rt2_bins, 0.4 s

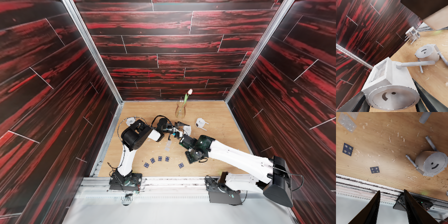R 125 -115 118, 5 0 -100, 38 -93 2, 49. L 311 -85 133, 0 -100 -2, -69 1 -72, 72. Camera -58 26 795, 63 4 -78, 5 -100 -1

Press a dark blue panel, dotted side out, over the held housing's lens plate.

0 115 151 103 126 134 144 121 127 128 128 128 128 128 171
